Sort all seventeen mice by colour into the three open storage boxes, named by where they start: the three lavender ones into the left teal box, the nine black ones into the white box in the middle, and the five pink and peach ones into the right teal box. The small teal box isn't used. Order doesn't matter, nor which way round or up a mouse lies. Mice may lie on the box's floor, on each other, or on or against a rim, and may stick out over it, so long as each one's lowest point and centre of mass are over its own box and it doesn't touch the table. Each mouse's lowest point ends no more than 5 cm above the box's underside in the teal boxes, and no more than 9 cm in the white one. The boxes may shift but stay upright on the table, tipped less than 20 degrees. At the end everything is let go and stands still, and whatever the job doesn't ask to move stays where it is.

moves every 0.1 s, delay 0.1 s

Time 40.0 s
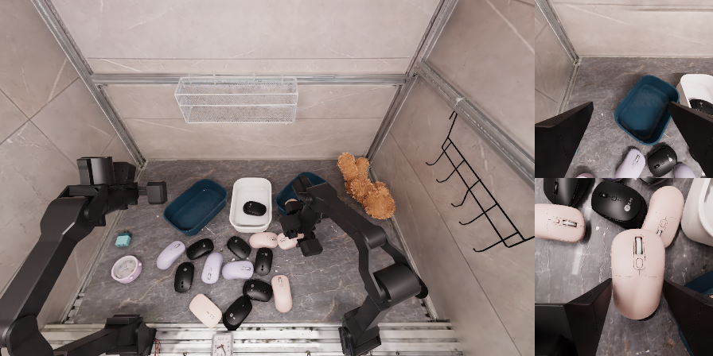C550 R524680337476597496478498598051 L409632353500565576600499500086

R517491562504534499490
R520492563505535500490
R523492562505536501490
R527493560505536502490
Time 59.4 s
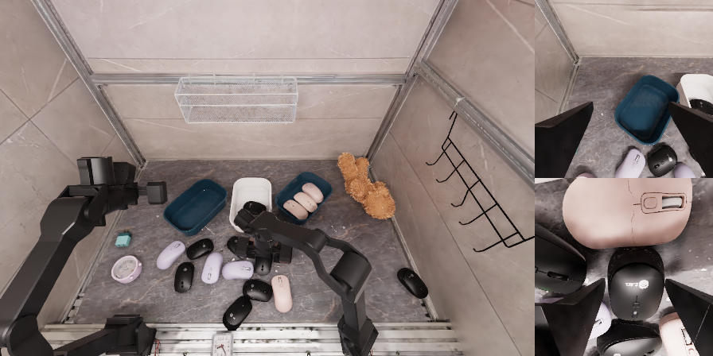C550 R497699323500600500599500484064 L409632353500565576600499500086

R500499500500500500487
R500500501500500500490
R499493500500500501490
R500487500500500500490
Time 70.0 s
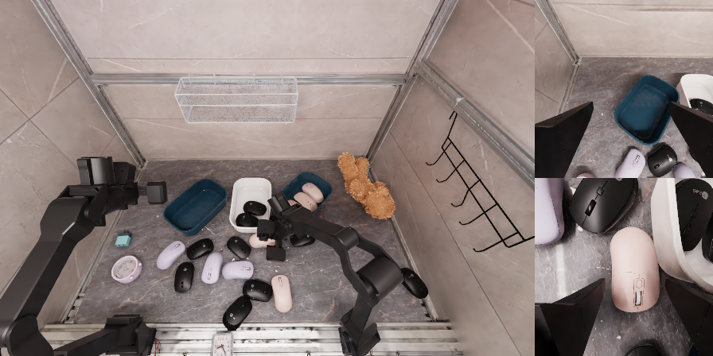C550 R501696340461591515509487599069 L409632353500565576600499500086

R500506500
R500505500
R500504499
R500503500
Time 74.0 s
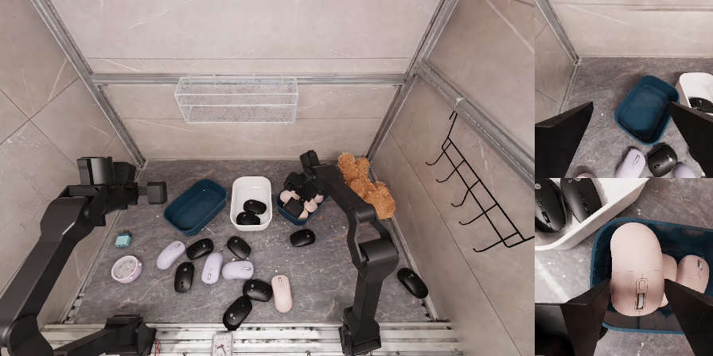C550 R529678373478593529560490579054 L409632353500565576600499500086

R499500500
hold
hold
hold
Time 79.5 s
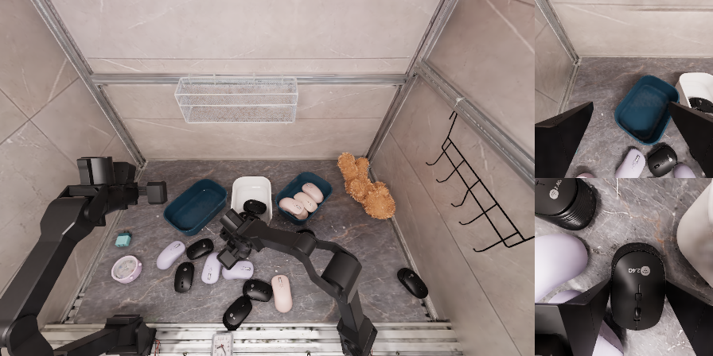C550 R473698334470592525564500577056 L409632353500565576600499500086

R501489499500500500491
R500484500
R500483501
R500484500
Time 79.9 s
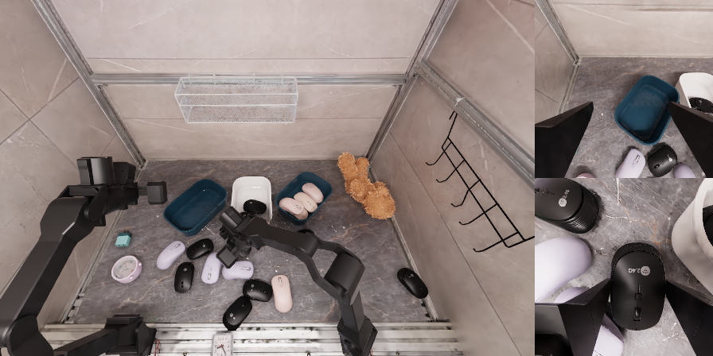C550 R473694334470592525564500576056 L409632353500565576600499500086

R500484500
R500483500
R500484499
R500484500
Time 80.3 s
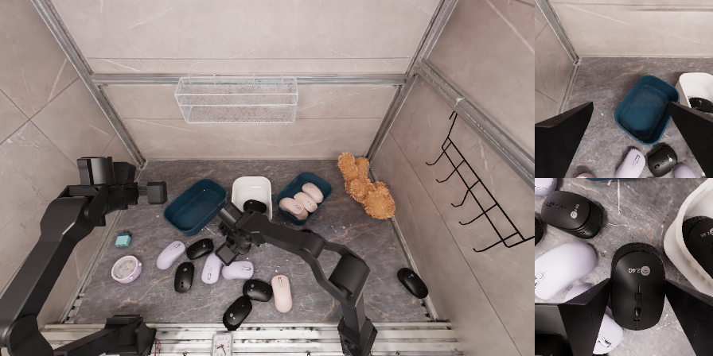C550 R473688334470592525564500576056 L409632353500565576600499500086

R500484500
R500484500
R499484500
R499484500
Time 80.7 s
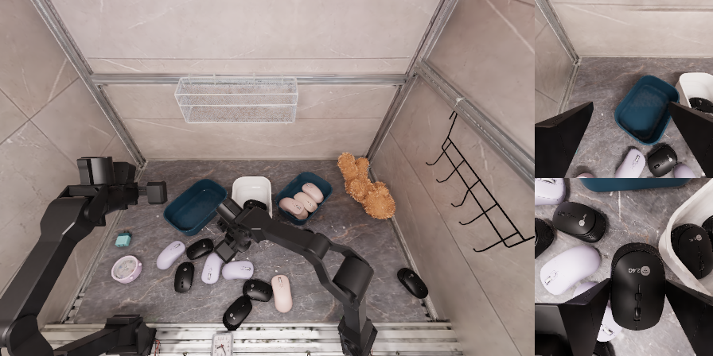C550 R473682334470592525564500576056 L409632353500565576600499500086

R500483499
R500489500
R500496500
hold
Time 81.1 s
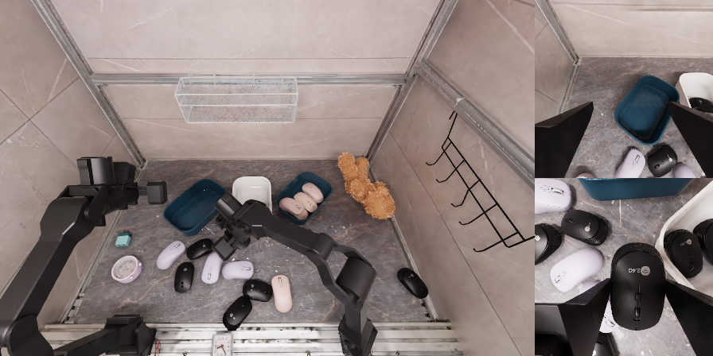C550 R473677334470592525564500576056 L409632353500565576600499500086

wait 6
R498500508
R495500531503498502490
R494500560506495505490
R498501584509494506490
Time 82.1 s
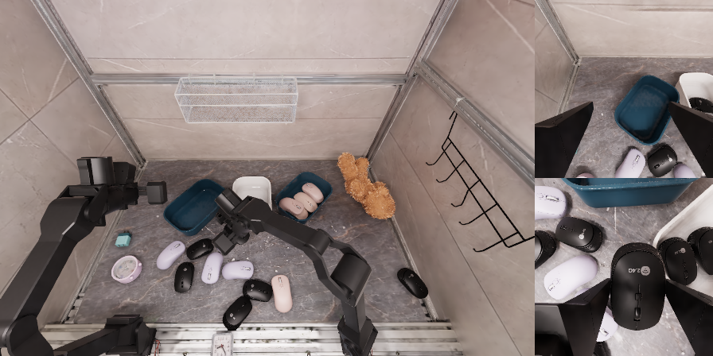C550 R472678342468591526563500577056 L409632353500565576600499500086

R507504598511493506490
R518506601514493506490
R527507593514493505490
R529507574512495502490
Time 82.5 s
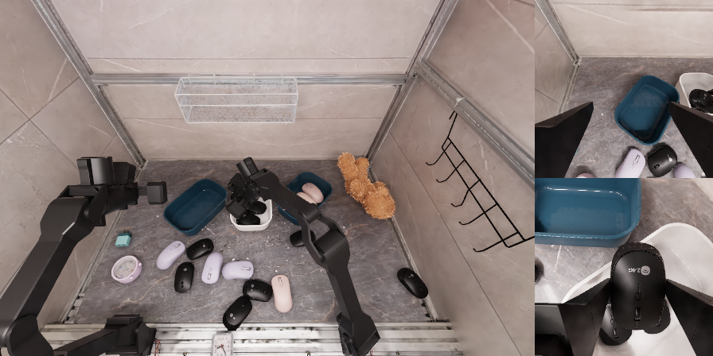C550 R476681380457583536556493583056 L409632353500565576600499500086

R520504545508496501490
R507502517504498501490
R500501502
hold
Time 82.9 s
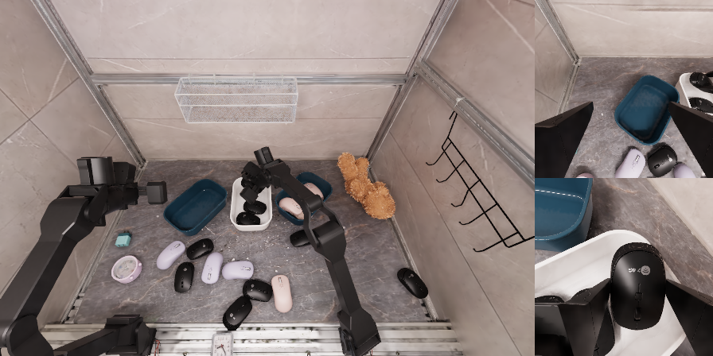C550 R482683396454579541552486584056 L409632353500565576600499500086

hold
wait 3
R499512501497500498490
R500534501492500495490
R500540500491500494490
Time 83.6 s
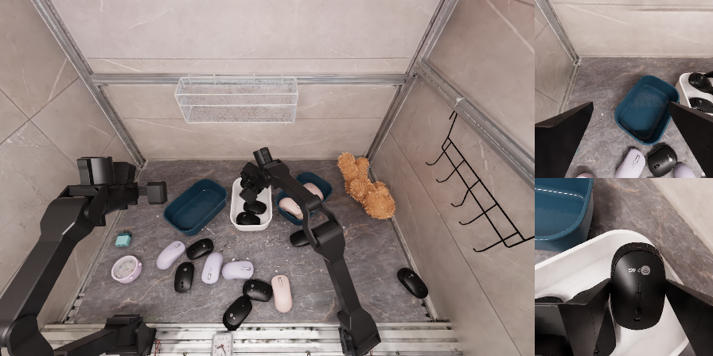C550 R482685396455580540552488584056 L409632353500565576600499500086

R500524499495500497490
R500506501
hold
hold
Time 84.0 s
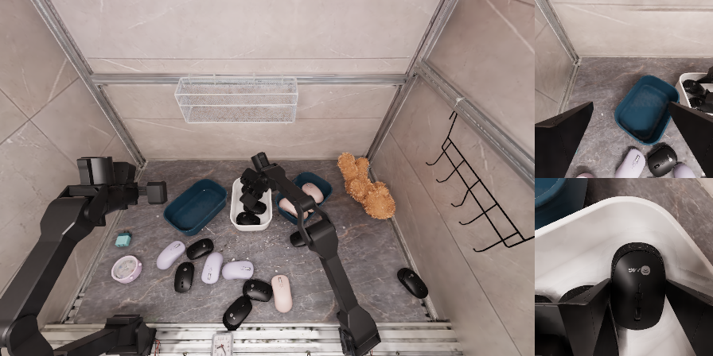C550 R482694395458584535552491585056 L409632353500565576600499500086

hold
hold
R501500500500500500514
R500500500500500500514
R500494500501500501510
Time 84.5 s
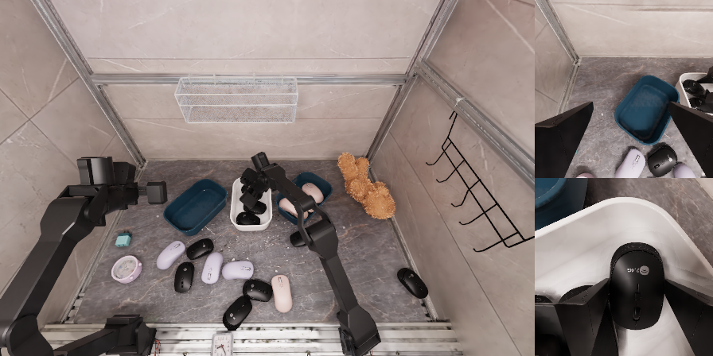C550 R482694395458584535552491585065 L409632353500565576600499500086

R500488500503500502500
R500485499504500502500
R500485499505500502500
R500486499504500502500
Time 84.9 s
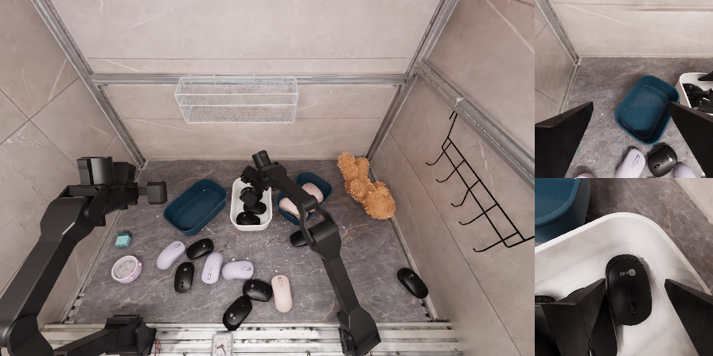C550 R482689396456582538552489585068 L409632353500565576600499500086

R500485500505500503500
R501487500504500502500
R499488499504500502500
R500486500504500502500
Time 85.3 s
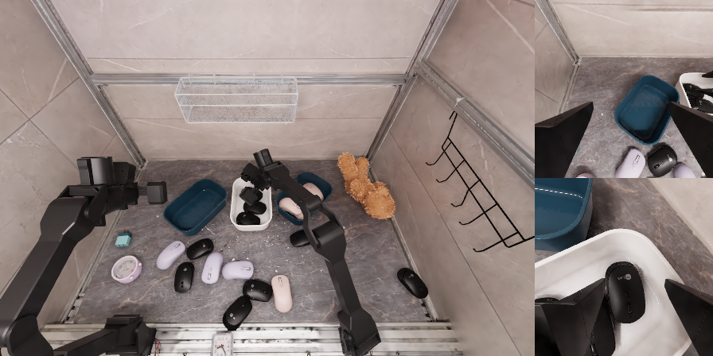C550 R482684396454577543553485584068 L409632353500565576600499500086

R500486500504500503500
R500485500504500503500
R500485499504499502500
R500486499504500502500
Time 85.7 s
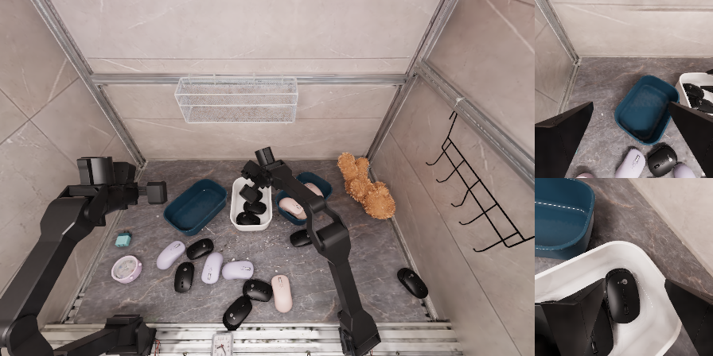C550 R482678396451573547553483583068 L409632353500565576600499500086

R499488499504500502500
R500494500
hold
hold
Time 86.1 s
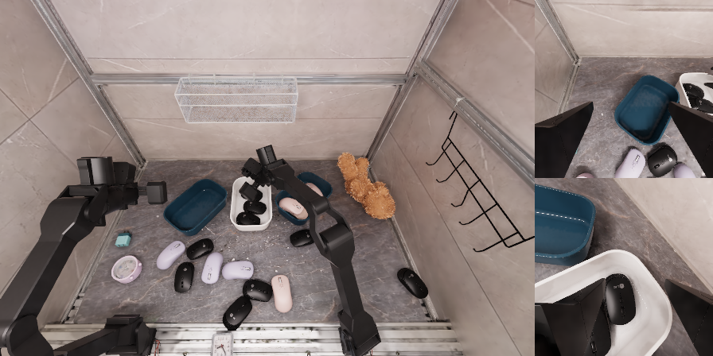C550 R482673396449570550554480582068 L409632353500565576600499500086

hold
R494503491499497499500
R479508467498489495500
R461513433496478491500
R451518399495467487500
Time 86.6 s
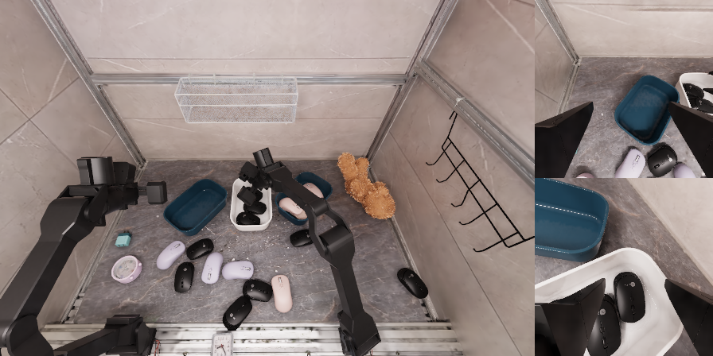C550 R477675388448573544545480587068 L409632353500565576600499500086

R456523373494460485500
R469524357494455484500
R487524349494453485500
R508522355494453486500
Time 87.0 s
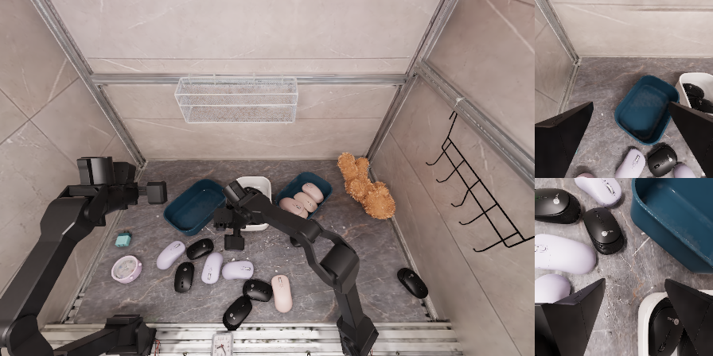C550 R462683336449586507487484598068 L409632353500565576600499500086

R525519371495456488500
R534515394496462490500
R533512422497471492500
R523507454498482495500
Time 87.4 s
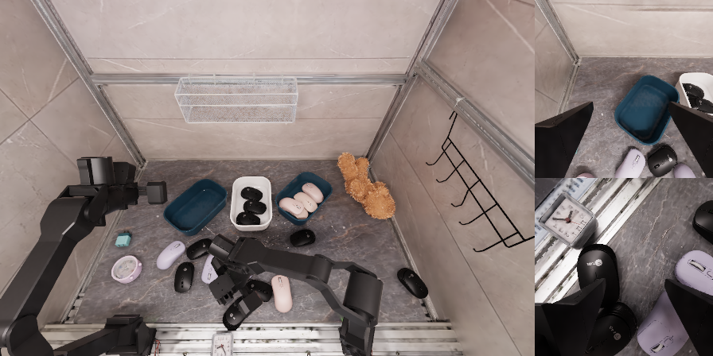C550 R472689288468592476434497575068 L409632353500565576600499500086

R510503482499493498500
R501499497
hold
hold
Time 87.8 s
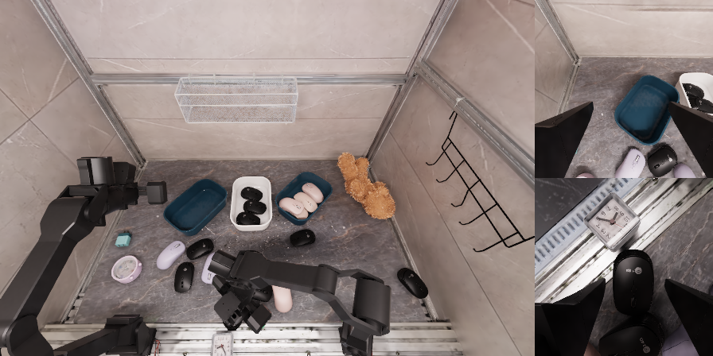C550 R477690280474592472426500567068 L409632353500565576600499500086

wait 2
R499509500
R500527501
R501532500
R501519500
R500504500
